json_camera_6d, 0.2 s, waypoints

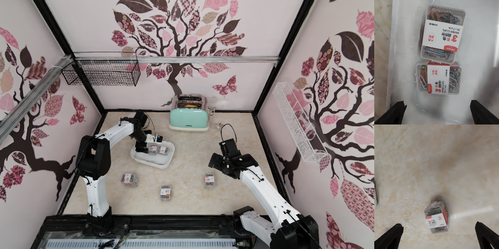R 164 209 799, -12 29 95, 91 42 -1, 93. L -235 127 969, 18 54 82, -6 84 -54, 82. Camera 890, 0 -64 -77
{"right": {"position": [0.164, 0.209, 0.799], "rotation": [0.406, -0.859, 0.314, 0.906, 0.424, -0.012], "gripper": 0.093}, "left": {"position": [-0.235, 0.127, 0.969], "rotation": [0.982, -0.050, -0.180, -0.057, 0.838, -0.543], "gripper": 0.082}}

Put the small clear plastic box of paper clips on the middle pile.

{"right": {"position": [0.164, 0.209, 0.799], "rotation": [0.406, -0.858, 0.314, 0.906, 0.424, -0.013], "gripper": 0.093}, "left": {"position": [-0.235, 0.135, 0.985], "rotation": [0.983, -0.048, -0.179, -0.056, 0.843, -0.535], "gripper": 0.082}}
